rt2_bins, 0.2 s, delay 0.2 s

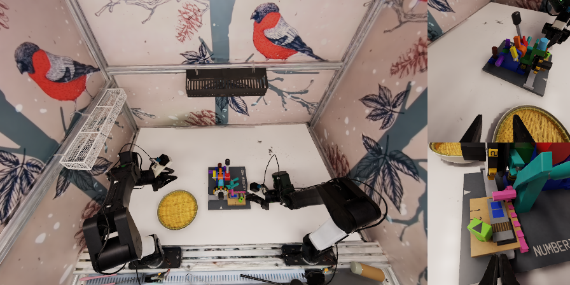R 237 -97 33, 17 82 -55, 98 -19 2, 1. L 284 242 184, 38 -77 -52, -90 -44 0, 32. Camera -119 63 883, 64 0 -77, -2 -100 -1

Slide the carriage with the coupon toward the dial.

0 128 128 128 128 127 129 249 128 128 128 128 128 128 164
